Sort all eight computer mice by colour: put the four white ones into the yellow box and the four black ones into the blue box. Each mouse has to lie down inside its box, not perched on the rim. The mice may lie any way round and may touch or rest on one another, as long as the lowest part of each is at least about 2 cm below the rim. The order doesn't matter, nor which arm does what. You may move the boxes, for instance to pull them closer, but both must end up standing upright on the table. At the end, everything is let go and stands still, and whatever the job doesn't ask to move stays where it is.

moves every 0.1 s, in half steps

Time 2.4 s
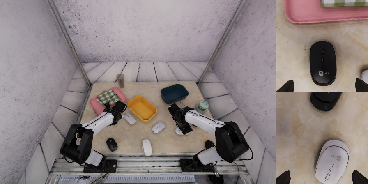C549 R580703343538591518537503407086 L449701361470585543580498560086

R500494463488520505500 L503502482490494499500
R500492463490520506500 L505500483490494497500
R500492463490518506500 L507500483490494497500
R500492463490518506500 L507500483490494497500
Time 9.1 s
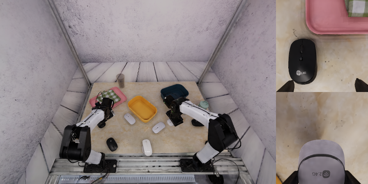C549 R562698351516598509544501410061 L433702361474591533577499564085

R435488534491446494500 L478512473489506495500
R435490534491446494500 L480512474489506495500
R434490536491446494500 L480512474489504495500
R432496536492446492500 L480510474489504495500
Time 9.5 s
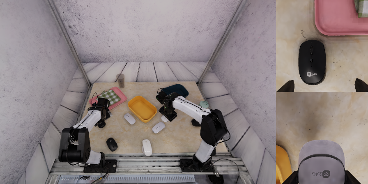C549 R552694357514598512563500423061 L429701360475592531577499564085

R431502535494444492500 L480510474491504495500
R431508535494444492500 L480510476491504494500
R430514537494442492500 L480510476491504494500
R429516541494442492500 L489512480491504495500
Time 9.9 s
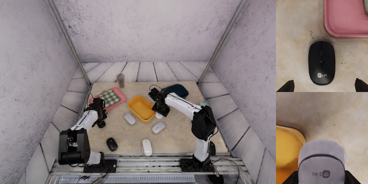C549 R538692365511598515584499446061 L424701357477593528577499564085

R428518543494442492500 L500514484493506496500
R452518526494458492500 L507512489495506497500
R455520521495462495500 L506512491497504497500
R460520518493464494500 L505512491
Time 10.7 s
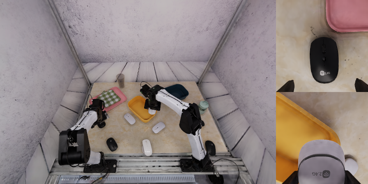C549 R526691373508598518597496477061 L424702355479594526578500562085

R470524513497480497500
R470524513497482497500
R473526509495484497500
R475526510495486497500
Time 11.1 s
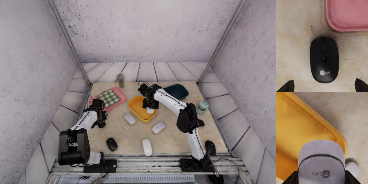C549 R522691375507598519599495486061 L424703355479594526578500562085

R475526508496486499500
R476526506496486499500
R481526503496490499500
R482526504496494499500
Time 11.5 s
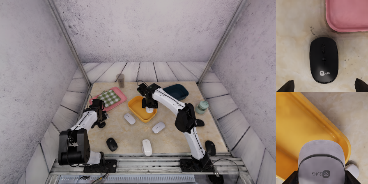C549 R520691376507598519599495491061 L424703356479594527578500562085

R485526502
R487526503
R487526503
R487526501
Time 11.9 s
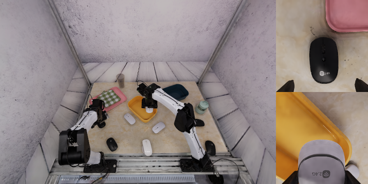C549 R520691376507598518600494492061 L424703356479594527578500562085

R489524501
R491514502
R493504504
R497498505
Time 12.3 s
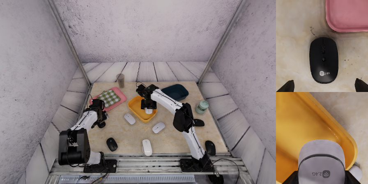C549 R519694376508598517600493493061 L424703356479594527578500562085

R497498503
hold
hold
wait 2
R497520505500496500500 L497520505500498500500
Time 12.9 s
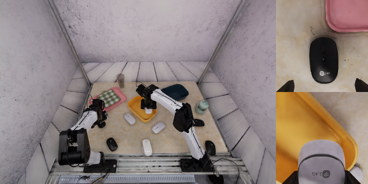C549 R519694376507598517600494493061 L424703356479594527578500562085

R491542512500494500500 L493540512
R493566511500494500500 L490560516
R499586502 L487572519
R503594497 L489566520
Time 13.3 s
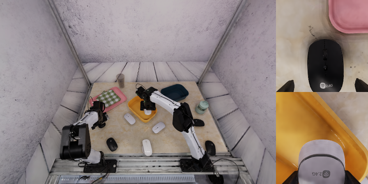C549 R518701377506598518600494495061 L423710356479594526578500563085

R499586502 L490552522
R497570505 L494536521502500501495
R498560506 L495528517502500501495
R499544504 L497520510500500500490
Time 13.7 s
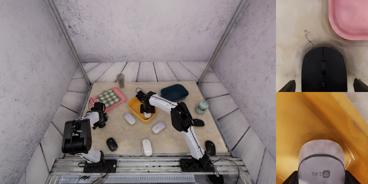C549 R517712377506598518600494495061 L422716359479594527577500563079

R501532502 L497516503500500500490
R504524499498500499514 L498514499498500499490
R507522496497500497511 L499514498496500499490
R510518492497500497507 L499512498496500499490
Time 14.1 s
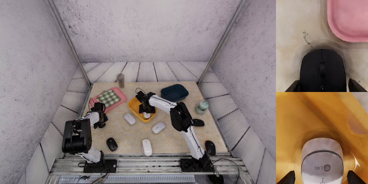C549 R516713379505598519600496495073 L422716359478594528577499563065

R511516490495500497500 L499512498496500499490
R511500489495500495500 L498500499496500499490
R511484489495500495500 L499490498496500499490
R511454490495500497500 L499472498496500499495
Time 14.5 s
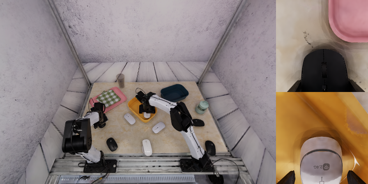C549 R517713378505598519600496495073 L422716359478594527577499564061

R510428492 L501454498496502499495
R510410492 L499438502498502499495
R514404487495500495500 L501424504502502501505
R517432482493500494500 L501438504
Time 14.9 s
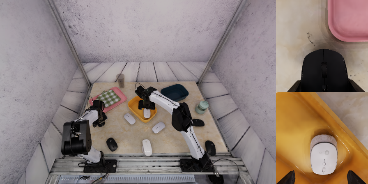C549 R515699380503598521600498495073 L422710359479594526577500564061

R520466479491500494500 L501460498
R523502475488500491500 L501478496
R520506479492500492500 L501482498
R514504485493500494500 L501480502
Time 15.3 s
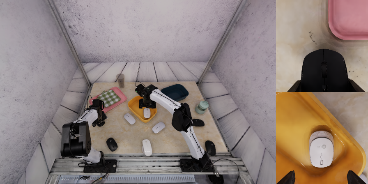C549 R516696379505598519600496495073 L422709359479595525577501564061

R511504489495500495500 L501480504
R511504490 L500480506
R508502494 L500482508
R505502495 L500490506
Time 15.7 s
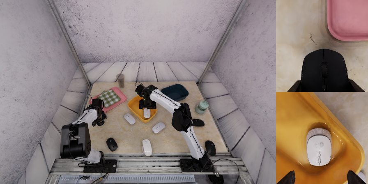C549 R517697378507598517600494495073 L422706359479594526577500563061

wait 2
R501496502
R499496502
R499496502
R499494502
R499494502
R499494502
R499496502
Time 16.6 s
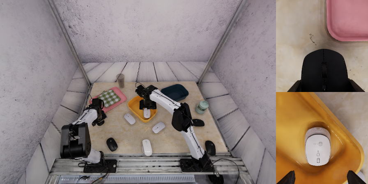C549 R518697377507598517600493496073 L422706359479594526577500563061

R513492499504506501514 L514500495
R526488497504512501514 L527500491
R550486493508524502508 L551500480
R564478494511536505500 L568500471500500500500
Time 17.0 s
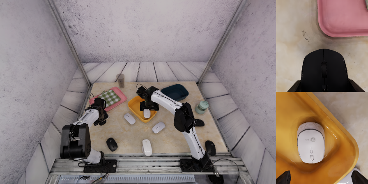C549 R522698374510598515599491492085 L428705359480594528579499561061

R578480496515546506500 L573504460
R580482503517550507500 L570506455495494503500
R578490504517552505500 L566508456495492503500
R576494504518552503500 L566508456497490505500
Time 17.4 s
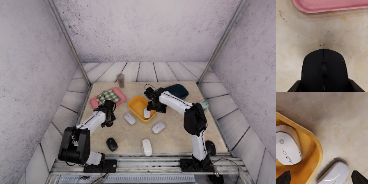C549 R536696371514598517595492471085 L442704355483594529582497557061

R576496502518552503500 L562508453497490505500
R579494498518550503500 L562506454497490505500
R581492499518550501500 L558506455497488505500
R583492499516552500500 L557504457497488505500
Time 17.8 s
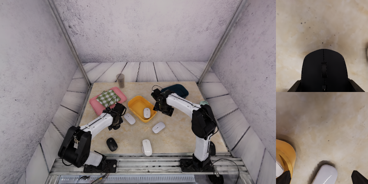C549 R549696368519596519586493450085 L456705350484594529583497556061

R581498499517552498500 L560502462498488506500
R584502496515552498500 L561500467498488508500
R585506494513550497500 L562502469500488508500
R585504494513550497500 L558504468500488508500
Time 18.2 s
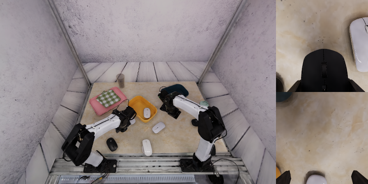C549 R562697366526595518573493432085 L470704345485594529584496555061

R585504494514550495500 L556504467499490510500
R585504492514550495500 L556504469499490510500
R585506492514550493500 L557504472499490510500
R587506490512550493500 L556504469499490510500
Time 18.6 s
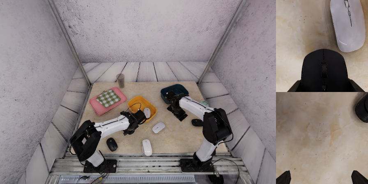C549 R575699363532594515555494417085 L483703341486595529584496554061

R587506490512548493500 L556504469499490510500
R588506488510548492500 L554504469499492512500
R586506488511548490500 L554504469499492512500
R584506487509548490500 L552506468499492512500
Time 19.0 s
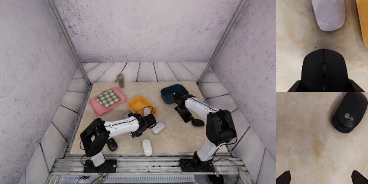C549 R588700361538592510535495406085 L497703337487595529584495554061

R576506487509542490500 L552506468501494513500
R570504488508540492500 L552506468500494515500
R559502489506534491500 L551508470500494515500
R552500491506530493500 L550508470500494515500
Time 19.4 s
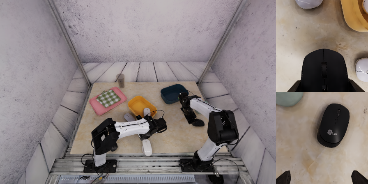C549 R597701359542591505519496402085 L509702333488595529585494553061

R546500492506526493500 L547510471500494515500
R542502491504524493500 L548510469500496516500
R540502490504522493500 L548512469500496516500
R539502492504522493500 L548514469500496516500
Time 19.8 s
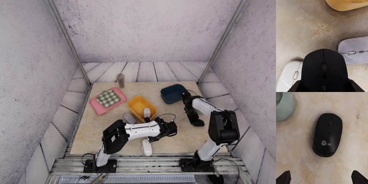C549 R604702358545590501508498400085 L525702328489595530585493552061

R531504492502518494500 L518516478500496516500
R529504493502518494500 L512518478500496516500
R527504493502516494500 L508520479499496518500
R529506493499516496500 L517520482500496516500
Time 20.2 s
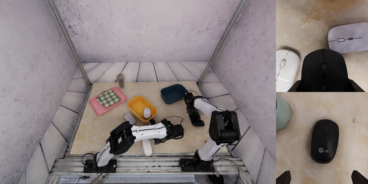C549 R607702357546589500502499400085 L533702325489595530585493552061

R524506494499514496500 L507520483500498516500
R520506493499512496500 L496522484499498518500
R518506494499510496500 L491522487499498518500
R518508494499510496500 L495524488500498516500
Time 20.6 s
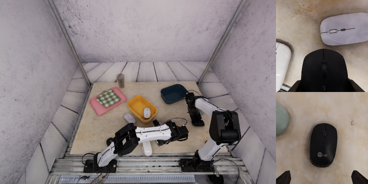C549 R609701357546589499499499400085 L537702324489595530585494552061

R519508493499512496500 L493526486500498516500
R519508493497510495500 L493524488500498516500
R517508492497510497500 L492524490500498516500
R517508492497510497500 L492524490500498515500
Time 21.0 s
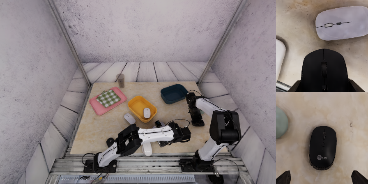C549 R610701357547588498496500400085 L540703323489595530586494551061

R516510494497510497500 L489524489500498516500
R514510493497510497500 L484522490500498516500
R512510495497508497500 L481520493500498516500
R510510494497508497500 L477520494500498516500
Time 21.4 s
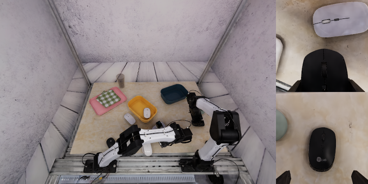C549 R611701356547588498495500400085 L542704322488595530586494551061

R510510494497506497500 L474520495500498516500
R510510494497506497500 L476522496500498515500
R510510494497506497500 L476522496500498515500
R507510496497506497500 L478520496501498513500
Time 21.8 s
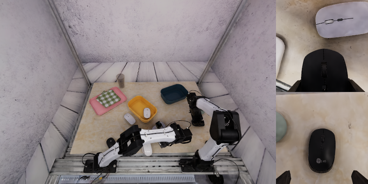C549 R612702356547588497493500400085 L540705322486595529585497552061

R505508497 L482514497501498511500
R502504499 L487506501502498507500
L491502502
L495502503
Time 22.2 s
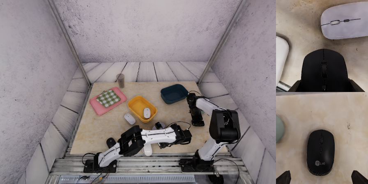C549 R612703356548588495492499400085 L539706321482594529585499553061

hold
hold
hold
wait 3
R504504501500502500500 L502522501
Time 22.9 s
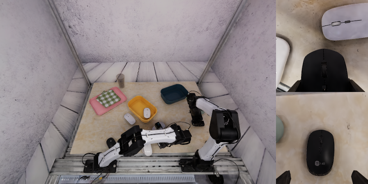C549 R612703356548588495492499400085 L538706321481594530585500553061

R507510504500506500500 L502544501
R513526506500508500500 L504542501
R519538507502510501500 L510532503
R522552510504508499500 L518524503500500492500
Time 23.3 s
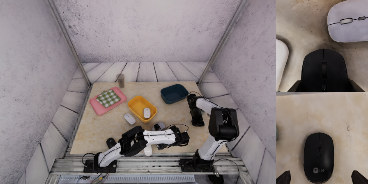C549 R615707356548588491488497401085 L536713321479593529585503553061

R523564506504504499500 L518526503500500492500
R518564503 L515526504500500494500
R515554504 L512524501
R511536511506496500495 L512516503500500494520
